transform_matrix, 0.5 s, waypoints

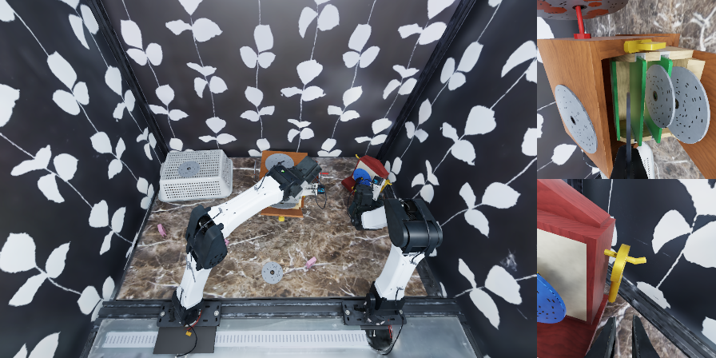R 421 -431 102, 60 -76 -24, -73 -64 21, 17. L 374 -29 220, 64 -4 -77, -76 6 -64, 3. Camera -122 56 856, 64 -1 -77, -1 -100 1
right matrix: 0.316 -0.735 0.600 0.421 -0.047 -0.644 -0.764 -0.431 0.947 0.214 -0.238 0.102; gripper: 0.017
left matrix: -0.067 -0.765 0.641 0.374 -0.998 0.056 -0.038 -0.029 -0.007 -0.642 -0.767 0.220; gripper: 0.003

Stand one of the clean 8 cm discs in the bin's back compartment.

right matrix: 0.318 -0.734 0.600 0.421 -0.047 -0.645 -0.763 -0.431 0.947 0.214 -0.240 0.103; gripper: 0.016
left matrix: -0.069 -0.764 0.641 0.388 -0.998 0.056 -0.041 -0.030 -0.005 -0.642 -0.767 0.202; gripper: 0.000
